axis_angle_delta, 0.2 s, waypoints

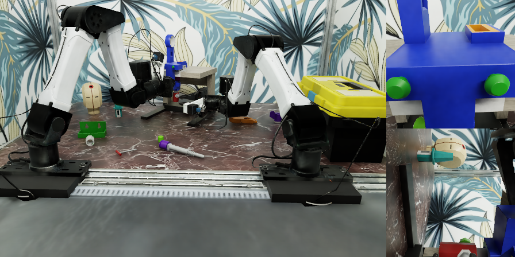R 467 11 79, 29 96 0, -2 1 100, 23. L 458 56 148, 92 -39 2, -39 -92 -1, 26. Camera -658 -73 354, 95 4 -32, 4 -100 0

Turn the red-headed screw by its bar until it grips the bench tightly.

right position: -0.9 0.5 1.2; rotation: 0.03 -0.10 -0.99 2.6; gripper: 2.3
left position: 0.0 -0.1 -0.4; rotation: -0.22 0.96 -0.18 1.3; gripper: 0.0
